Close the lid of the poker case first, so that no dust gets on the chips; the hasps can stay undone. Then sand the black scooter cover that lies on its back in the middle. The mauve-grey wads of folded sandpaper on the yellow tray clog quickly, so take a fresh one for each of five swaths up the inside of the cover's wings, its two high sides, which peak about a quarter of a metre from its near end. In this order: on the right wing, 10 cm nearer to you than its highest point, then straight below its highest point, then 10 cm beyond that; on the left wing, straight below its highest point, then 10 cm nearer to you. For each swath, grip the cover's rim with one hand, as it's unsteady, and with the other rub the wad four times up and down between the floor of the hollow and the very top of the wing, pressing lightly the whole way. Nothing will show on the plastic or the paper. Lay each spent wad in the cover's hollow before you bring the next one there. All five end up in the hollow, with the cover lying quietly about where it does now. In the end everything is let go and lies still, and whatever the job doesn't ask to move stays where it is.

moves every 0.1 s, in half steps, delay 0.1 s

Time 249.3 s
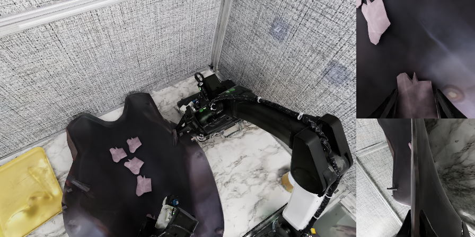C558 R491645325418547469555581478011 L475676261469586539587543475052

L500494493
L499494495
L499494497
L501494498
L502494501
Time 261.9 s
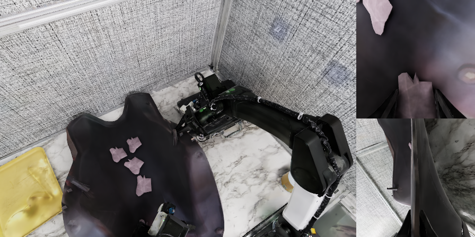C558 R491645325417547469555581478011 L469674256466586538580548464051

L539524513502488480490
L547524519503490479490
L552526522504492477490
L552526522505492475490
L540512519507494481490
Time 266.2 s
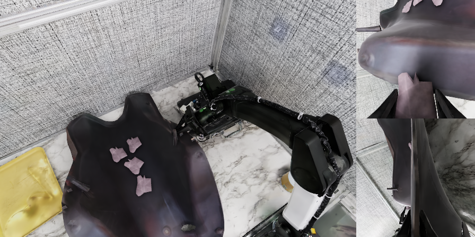C558 R491645325417547469555581478011 L440642236463563568555574461051

L558484516503538490490
L585478529502538489490
L571492542503522490490
L555510553508508491490
L548526563510502492490
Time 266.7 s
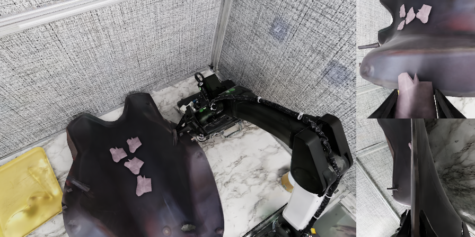C558 R491645325417547469555581478011 L447641237480564574549572451050

L543536558509504489490
L532538549508504486490
L540538542496494484490
L553540540484486479490
L551542539476476481490
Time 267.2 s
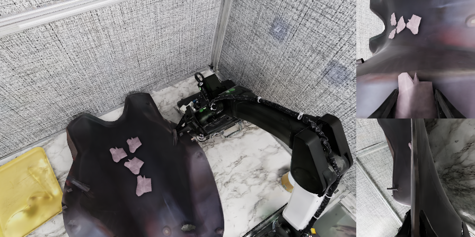C558 R491645325417547469555581478011 L455651244485568572550568446050

L540536538479466485490
L528524535487460487490
L522524534487458490490
L514532527488458493490
L510536522487460495490
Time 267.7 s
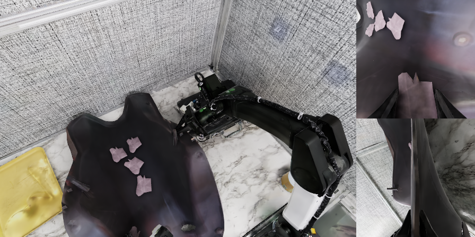C558 R491645325418547469555581478011 L464660251480580556562555444050

L510540515488462497490
L511544513488462497490
L508548510489462498490
L504550509492464498490
L504548509495466497490
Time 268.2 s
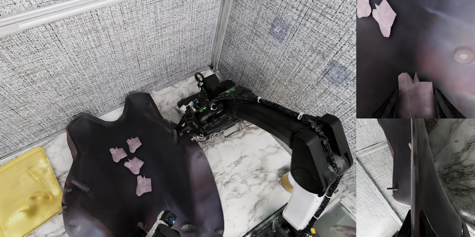C558 R491645325417547469555581478011 L468669254472585544574548453050

L506548510496468495490
L519546516498470492490
L530540520500474488490
L527530518501480491490
L530520520503484490490
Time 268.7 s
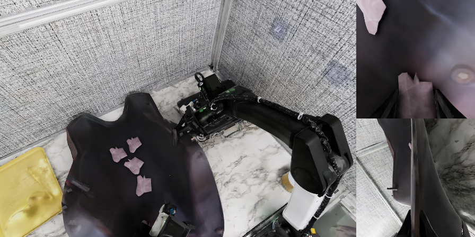C558 R491645325417547469555581478011 L471675256469587538582544464051

L528518519503484490490
L529518517502486489490
L526516515501488491490
L511502513502490497490
L498490511502490504490
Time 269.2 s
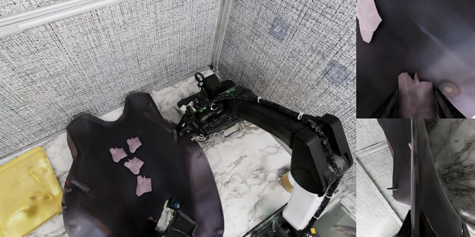C558 R491645325417547469555581478011 L476677259472588539587541471050

L493490508501492505490
L491496504500494507490
L488502500499494506490
L489504498499496506490
L489504498499496506490
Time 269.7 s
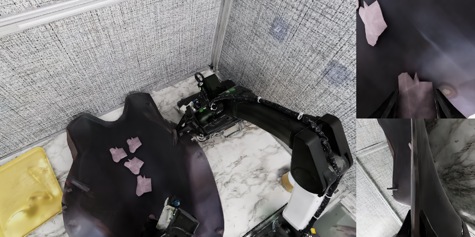C558 R491645325417547469555581478011 L476675260472587540587540473050

L491504499499496506490
L491504499499496506490
L493504500
L497504501
L500504500
hold
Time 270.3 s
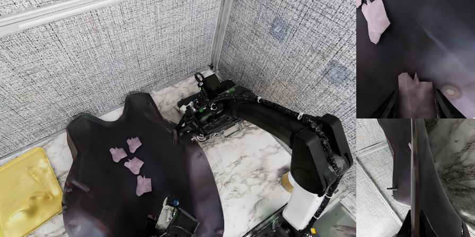C558 R491645325417547469555581478011 L475675260469587539587543475050

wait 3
L495516492495500501490
L488530486491500504490
L466518475492506518490
L448502467495512532490
L436478462496518542490
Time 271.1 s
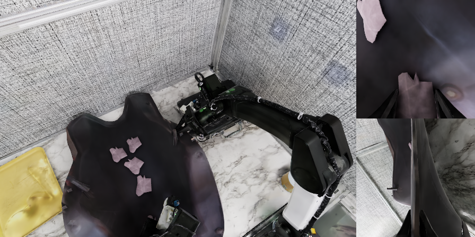C558 R491645325417547469555581478011 L475676260467586539586545474050

L427456459495520548490
L429436463496522546490
L437424470499522541490
L443426471500522535490
L445434467498522531490
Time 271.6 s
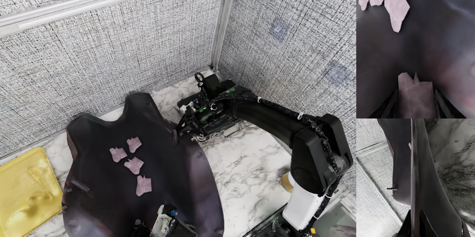C558 R491645325417547469555581478011 L465667256453577544570563466050

L446442461498522527490
L448444462497522524490
L451444464501522517490
L455446466502522513490
L453450465504522509490
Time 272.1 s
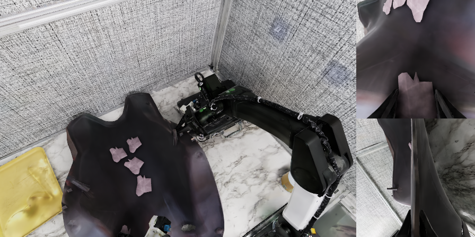C558 R491645325417547469555581478011 L458655250451570552558571460050

L448454467505522508490
L448462462504522505490
L452468463504524500490
L456480460505528496490
L459490459505530491490
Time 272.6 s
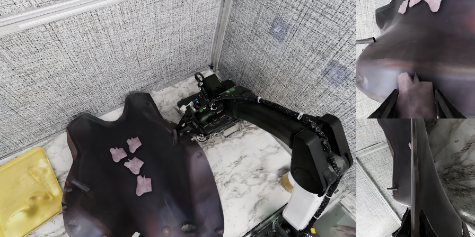C558 R491645325417547469555581478011 L448644243456565562553575460050

L454502459506532490490
L451512462506532490490
L507500488504536489490
L562482513507542488490
L589480527504542489490
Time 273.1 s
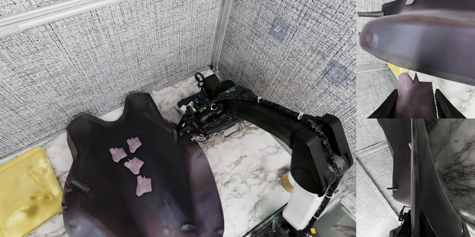C558 R491645325417547469555581478011 L437642234465563569555573461050

L576492540509528489490
L560508552513514489490
L557522561515508490490
L550532557514510488490
L540534547515510483490
